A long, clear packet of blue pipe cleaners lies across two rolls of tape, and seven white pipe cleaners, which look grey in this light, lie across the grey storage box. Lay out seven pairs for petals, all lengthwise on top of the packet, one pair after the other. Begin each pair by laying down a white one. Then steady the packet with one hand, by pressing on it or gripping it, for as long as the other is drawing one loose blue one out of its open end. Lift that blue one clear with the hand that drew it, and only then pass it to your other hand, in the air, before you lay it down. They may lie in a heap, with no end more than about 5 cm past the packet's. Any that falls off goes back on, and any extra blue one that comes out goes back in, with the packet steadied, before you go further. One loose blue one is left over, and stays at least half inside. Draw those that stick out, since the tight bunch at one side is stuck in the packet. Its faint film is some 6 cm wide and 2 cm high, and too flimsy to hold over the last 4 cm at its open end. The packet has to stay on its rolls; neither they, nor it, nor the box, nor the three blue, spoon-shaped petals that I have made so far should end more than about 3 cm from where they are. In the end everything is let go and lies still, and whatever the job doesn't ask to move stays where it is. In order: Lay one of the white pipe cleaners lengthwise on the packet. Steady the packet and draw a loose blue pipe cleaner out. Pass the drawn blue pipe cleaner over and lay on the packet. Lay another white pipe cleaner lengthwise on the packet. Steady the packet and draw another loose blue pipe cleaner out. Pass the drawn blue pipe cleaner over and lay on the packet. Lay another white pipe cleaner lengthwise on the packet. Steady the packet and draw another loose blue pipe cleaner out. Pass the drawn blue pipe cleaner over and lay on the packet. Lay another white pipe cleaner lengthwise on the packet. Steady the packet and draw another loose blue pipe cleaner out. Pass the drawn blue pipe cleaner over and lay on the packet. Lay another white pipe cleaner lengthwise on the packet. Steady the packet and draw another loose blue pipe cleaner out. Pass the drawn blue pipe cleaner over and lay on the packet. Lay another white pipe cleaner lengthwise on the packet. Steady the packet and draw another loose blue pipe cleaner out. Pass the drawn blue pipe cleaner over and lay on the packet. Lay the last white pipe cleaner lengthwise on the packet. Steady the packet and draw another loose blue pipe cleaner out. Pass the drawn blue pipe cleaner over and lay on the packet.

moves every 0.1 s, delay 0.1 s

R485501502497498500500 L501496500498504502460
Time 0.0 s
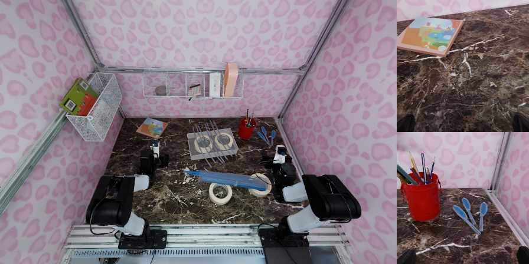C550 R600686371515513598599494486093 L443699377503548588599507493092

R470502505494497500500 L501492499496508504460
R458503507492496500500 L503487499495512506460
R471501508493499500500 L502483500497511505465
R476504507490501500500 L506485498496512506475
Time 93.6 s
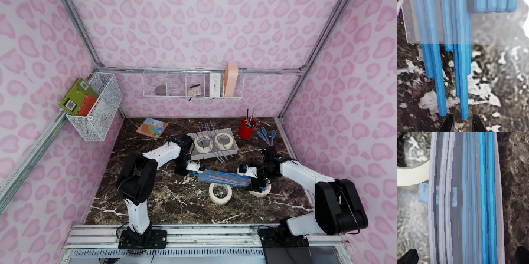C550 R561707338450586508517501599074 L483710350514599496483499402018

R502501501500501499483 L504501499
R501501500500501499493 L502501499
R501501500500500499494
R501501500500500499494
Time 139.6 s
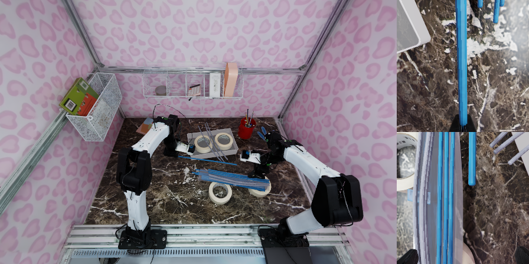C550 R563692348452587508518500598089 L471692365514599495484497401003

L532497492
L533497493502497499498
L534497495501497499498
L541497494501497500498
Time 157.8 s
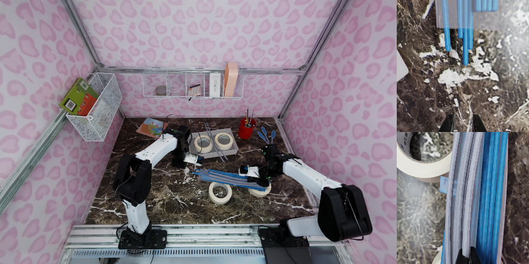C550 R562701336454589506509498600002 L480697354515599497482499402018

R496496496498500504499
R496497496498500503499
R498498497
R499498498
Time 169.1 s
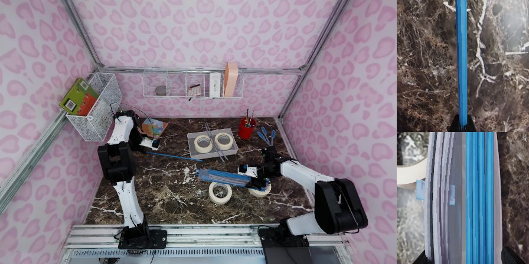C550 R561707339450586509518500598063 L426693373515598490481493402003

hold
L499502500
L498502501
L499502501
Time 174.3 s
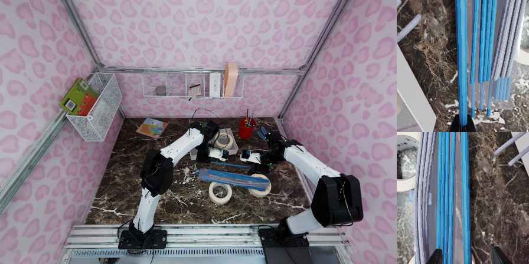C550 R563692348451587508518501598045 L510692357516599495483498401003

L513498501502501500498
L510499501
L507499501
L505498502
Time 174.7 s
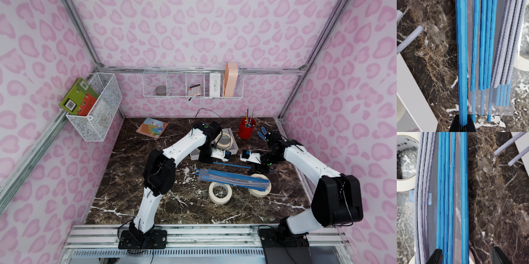C550 R563692348451587508518501598045 L512692357516599495482498402003

L505498502
L505498502
L505498502
L504499502
L502500501
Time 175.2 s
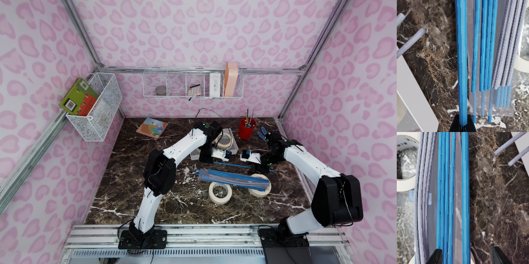C550 R563692348451587508518501598045 L513691357516599496482499402003

hold
hold
hold
hold
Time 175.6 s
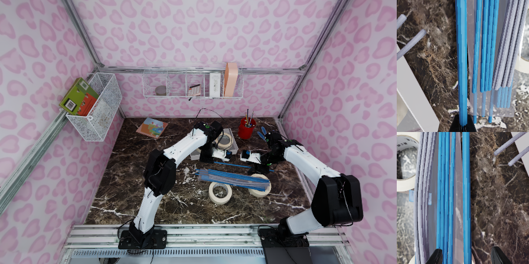C550 R563692348451587508518501598045 L513692357515599496482499402003

hold
R500500500500500500460
R500500500500500500460
R500500500500500500478
hold
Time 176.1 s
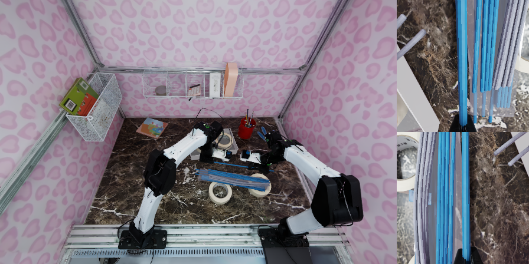C550 R563692348451587508518501598005 L513692357515599496482499402003

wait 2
L501500500500500500516
L501500501500500500516
L501500500500500500512
hold
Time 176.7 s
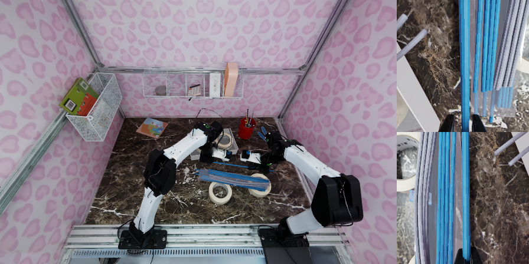C550 R563692348451587508518501598004 L513692357515599497482499402018

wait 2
R500502497 L485500501
R499503495 L470501503
R499505492 L457501504
R499505492 L464493505
R499506490 L465488504504501497500
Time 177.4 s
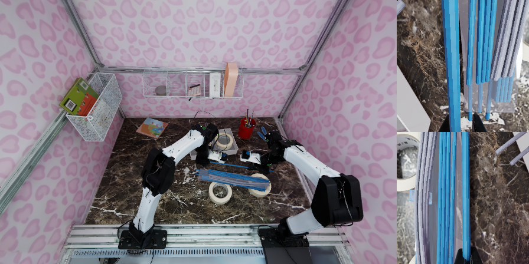C550 R563692347451587507518502598004 L506696357512599493484495402018

R498505490 L465490499505502497500
R498506488 L458496493503503498500
R498505490 L469495497503503498500
R498505492 L470495500504502497500
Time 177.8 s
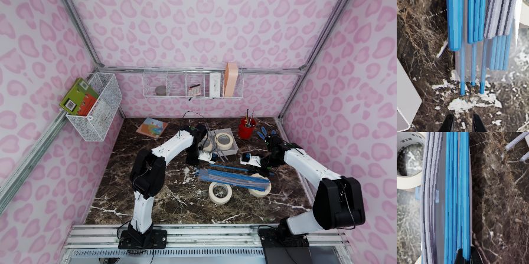C550 R563694344451587507518502598004 L493697356512599493484495401018

R498506494 L474496499504503497500
R498507493 L472497495503503498500
R498506494 L475495496503502498500
R498505495 L479495497503502498500
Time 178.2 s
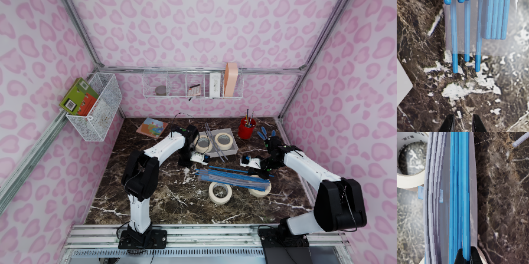C550 R563696343451587507518502598004 L485698355512599494484496401018

R498504496 L483495497503502498500
R499503496 L486495497503502498500
R499505495 L490493497502502498500
R499507496 L493492498502502498500
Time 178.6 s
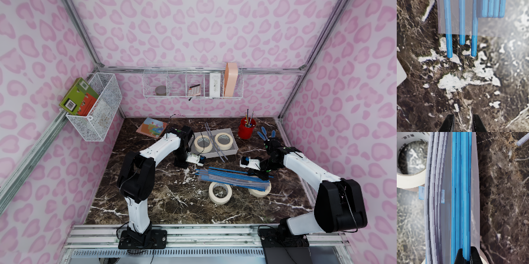C550 R562697343451587507518502598004 L482699355513599495483497401018

R499510495 L495492498502501498500
R499511496 L495492498
R499509497 L495492497
R499506498 L495492497
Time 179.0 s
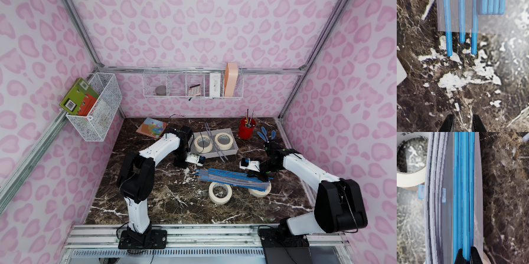C550 R562699342451587508518502598004 L481699355513599495482497402018

R499504498 L496493497
R499504497 L499496498
R499504496 L500500498
R500503497 L500502498
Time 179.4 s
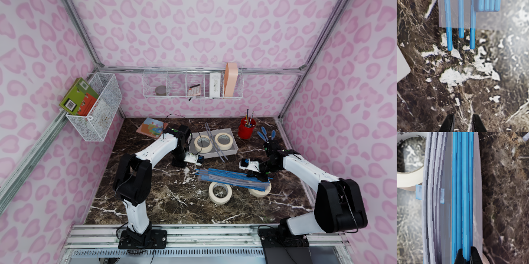C550 R562700342451587508518501598004 L480697354514599497482500402018

R500500499
hold
hold
hold
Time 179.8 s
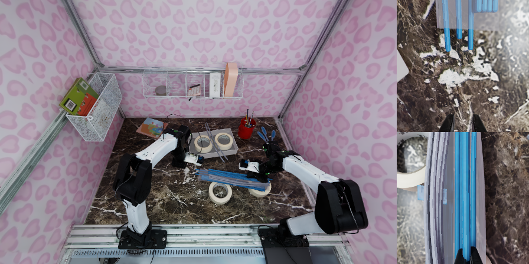C550 R562700341451587509518501598004 L480697354515599497482499402018

hold
hold
R501501500500500499514
R501501500500500499510
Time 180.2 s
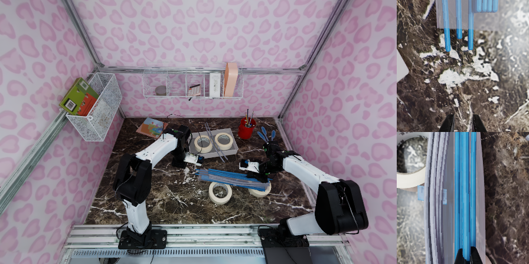C550 R562700341451587509518501598005 L480697354515599497482499402018

R501501500500500499507
hold
hold
hold
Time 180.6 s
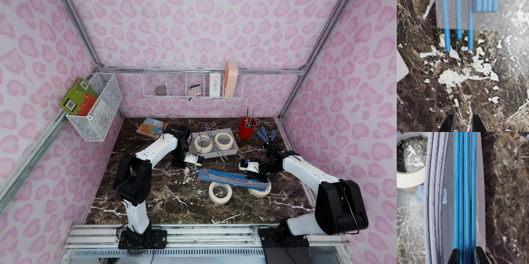C550 R562700341451587509518501598014 L480697354515599497482499402018

hold
R495485507500506500500
R489469514500512500500
R481470526501517500500
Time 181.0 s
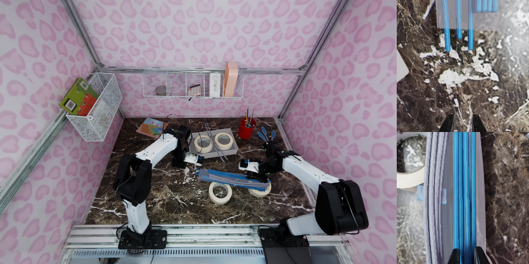C550 R561699341452587509520501598014 L480697354515599497482499402018

R476477536501521501500
R479491534499521501500
R479498538499523500500
R478499544500525500500
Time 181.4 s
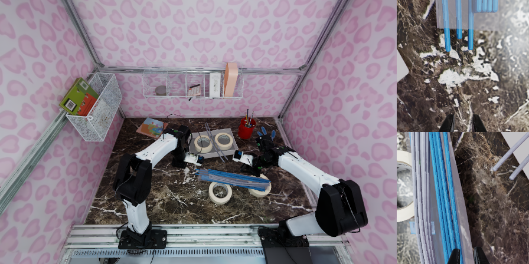C550 R553694349455588516537502593014 L480697354515599497482499402018

R478497544502523501500
R477496547503524501505
R476496548503524501505
R477495546503522501500
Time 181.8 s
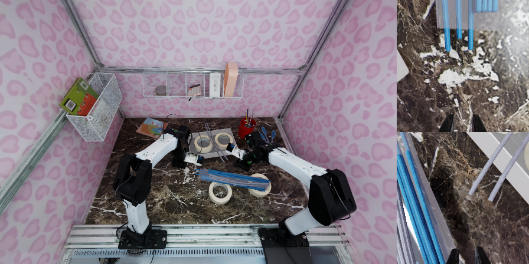C550 R545695358460588524555503583018 L480697354515599497482499402018

R476496547504523501500
R477496547503524501500
R478496544503522501500
R477496545503523501500
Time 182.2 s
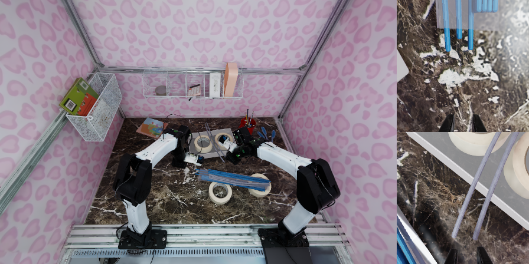C550 R538695368465589530569502573018 L480697354515599497482499402018

R478497543503523500500
R479498541503522500500
R487499530503516500500
R492500525502514500500
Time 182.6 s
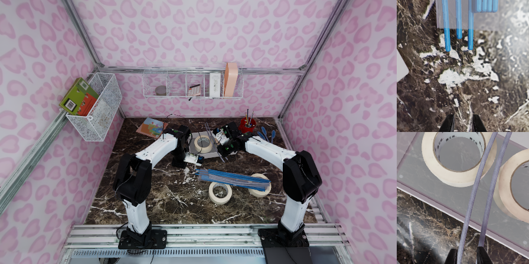C550 R529695379471588538582502558018 L480697354515599497482499402018

R493500523502513500500
R491499524502512500500
R491500521502510499500
R493501518501509499500
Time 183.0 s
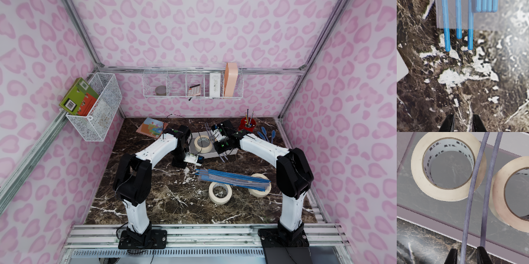C550 R527695383475588541587502550018 L480697354514599497482499402018

R494501517501508499500
R495501516501507499500
R495501515501506499500
R495501515502506499500
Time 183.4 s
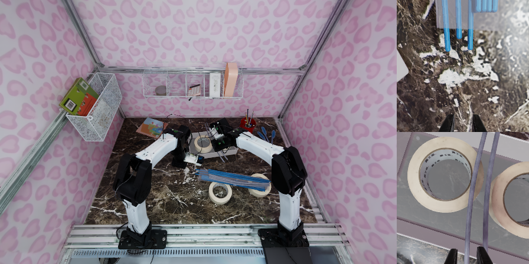C550 R525695386478588542590502544018 L480697354514599497482499402018

R496501513502505499500
R497502511502504499500
R498501510502503499500
R499501509
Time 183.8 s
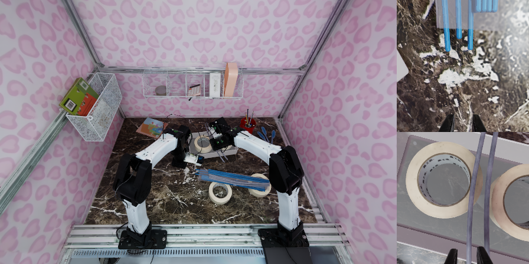C550 R524695387480588542591502541018 L480697354514599497482499402018

R499500509
R498500509
R498500508
R499500505
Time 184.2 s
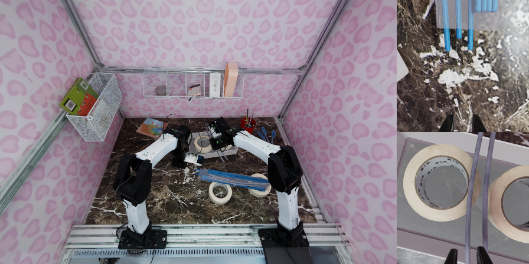C550 R524696388481588543592501540018 L480697354514599497482499402018

R500500503
R499499502
R499499502
R499499502
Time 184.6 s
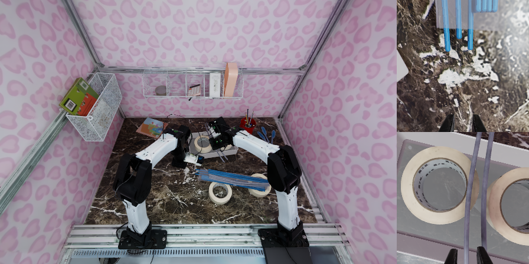C550 R524696389481588544592500539018 L480697354514599496482499402018

hold
hold
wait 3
R500512500
R500524499
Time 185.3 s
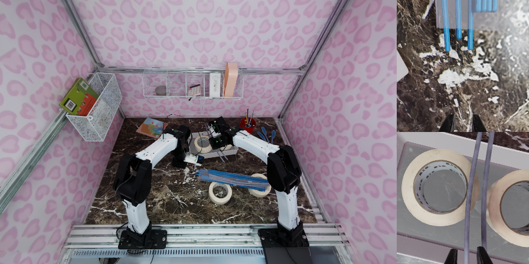C550 R523695390481587545592500539018 L480697354514599496482499402018

R500531498
R502535496
R501528497
R501520497
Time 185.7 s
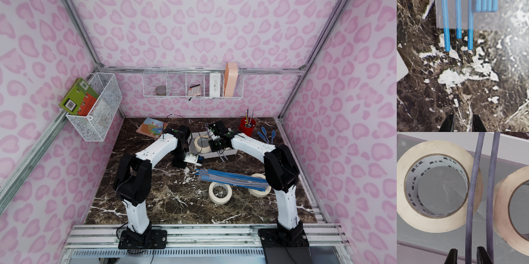C550 R523703390481587545592500539018 L480697354514599496482499402018

R501512497
R502509496
R502508495
R503509494
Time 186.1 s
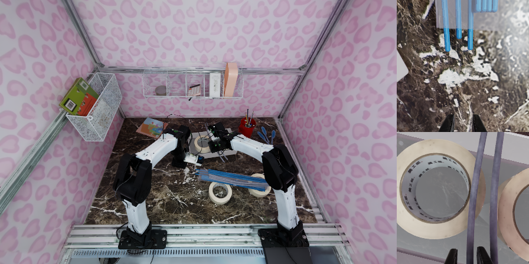C550 R522704391480586546592500539018 L480697354514599496482499402018

R504510493
R504510493
R503508494498499499482
R501503497499499500482
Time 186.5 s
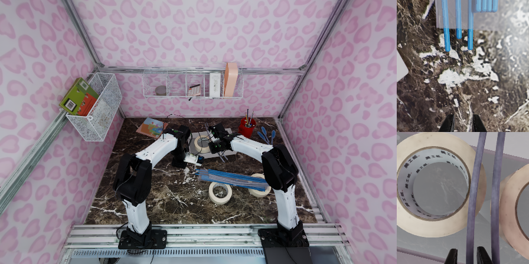C550 R523706390481587545592500539012 L480697354514599496482499402018

R500501499499499500495
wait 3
R500490499499497500499
R500480499499495500499
R505463493500488500499
